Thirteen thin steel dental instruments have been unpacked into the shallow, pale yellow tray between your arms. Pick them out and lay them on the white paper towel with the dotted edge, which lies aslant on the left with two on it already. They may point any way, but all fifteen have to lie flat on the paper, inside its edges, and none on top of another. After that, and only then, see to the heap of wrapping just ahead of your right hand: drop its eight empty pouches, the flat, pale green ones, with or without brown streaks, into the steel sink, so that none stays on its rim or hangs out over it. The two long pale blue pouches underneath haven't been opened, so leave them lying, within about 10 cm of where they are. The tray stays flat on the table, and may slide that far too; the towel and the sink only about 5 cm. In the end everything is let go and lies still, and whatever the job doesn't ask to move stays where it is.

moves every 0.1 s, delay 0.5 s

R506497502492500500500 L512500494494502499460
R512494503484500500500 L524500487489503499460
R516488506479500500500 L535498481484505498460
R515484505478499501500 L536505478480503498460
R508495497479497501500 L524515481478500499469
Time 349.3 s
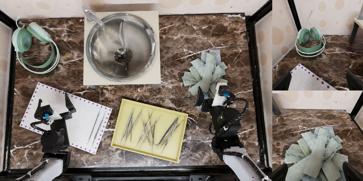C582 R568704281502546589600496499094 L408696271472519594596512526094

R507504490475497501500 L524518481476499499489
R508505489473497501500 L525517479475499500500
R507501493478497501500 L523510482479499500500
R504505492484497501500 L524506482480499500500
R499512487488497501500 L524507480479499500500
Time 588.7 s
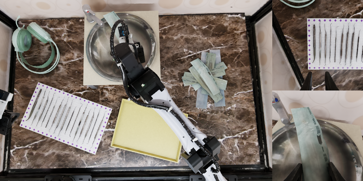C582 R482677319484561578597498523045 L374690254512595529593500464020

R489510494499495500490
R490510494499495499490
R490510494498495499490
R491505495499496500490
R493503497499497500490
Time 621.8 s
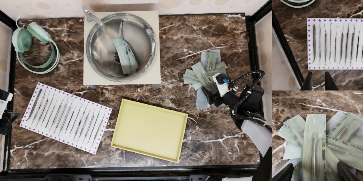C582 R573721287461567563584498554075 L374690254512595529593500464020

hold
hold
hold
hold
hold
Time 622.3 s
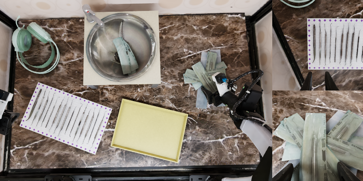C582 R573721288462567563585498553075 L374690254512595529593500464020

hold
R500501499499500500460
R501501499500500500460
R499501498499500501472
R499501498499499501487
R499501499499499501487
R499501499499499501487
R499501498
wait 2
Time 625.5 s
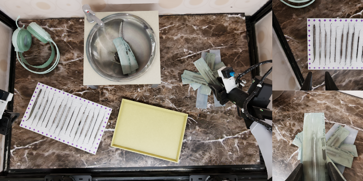C582 R571702288460569561584502554042 L374690254512595529593500464020

hold
hold
R493491502500501500490
R486481504
R475464507500504500490
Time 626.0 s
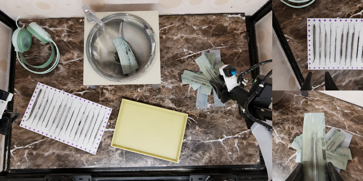C582 R572701290461568563585499553042 L374690254512595529593500464020

R468452509499506501490
R462450509497508501490
R461455509495509502490
R464472507493510502490
R469485505492511501490
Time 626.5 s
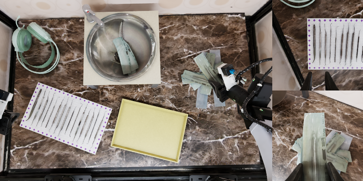C582 R568695292462567564584497554042 L374690254512595529593500464020

R472493505492511501490
R484501504492509500490
R482507508493509500490
R477514510492508500490
R466515512493508500490
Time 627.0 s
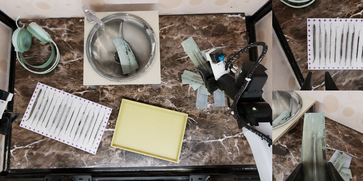C582 R549673298464564568586495551042 L374690254512595529593500464020

R475514510494506500490
R477513511495508499490
R476514513495508499490
R467515516496508499490
R473517511495506499490
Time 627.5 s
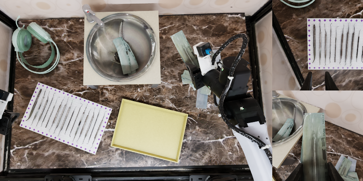C582 R536669300467565569589497546042 L374690254512595529593500464020

R476518511495507499490
R476516513496508499490
R467515516496508499490
R474517511496507499490
R474519511496507498490
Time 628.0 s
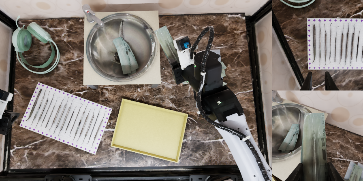C582 R521668304468565569590497544042 L374690254512595529593500464020

R475519512495508498490
R467516516496508498490
R475519511496506498490
R476522509495507497490
R476523511495508497490
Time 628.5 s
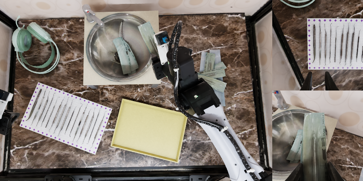C582 R509668307471565570592498540042 L374690254512595529593500464020

R467519515496508498490
R475523509496506497490
R478530507497506497490
R483533507500507498490
R480531511502507499490
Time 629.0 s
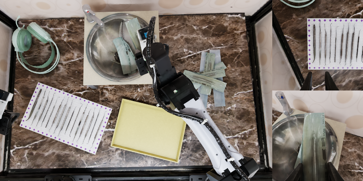C582 R495667312474565572593499536042 L374690254512595529593500464020

R479528512504506500490
R482523513504506501490
R489521513504505501490
R494519512503505501490
R497519511502504500490
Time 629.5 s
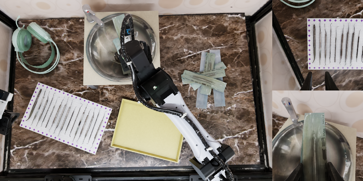C582 R484670314476564573595498532042 L374690254512595529593500464020

R497525509501504500490
R496530508500503499490
R496534507499503498490
R496536506498503498490
R498534505498503498490
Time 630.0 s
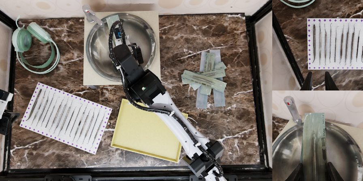C582 R478672316477560576595498530042 L374690254512595529593500464020

R499532505498503498490
R500529505498502498490
R500527505498502498490
R501527504498502497490
R501528504497502497490
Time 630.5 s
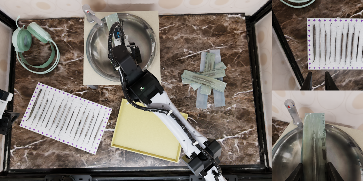C582 R477674317477558578596499529042 L374690254512595529593500464020

R501526503497502497490
R501518502498502498490
R502506501
R501496501
R500493501
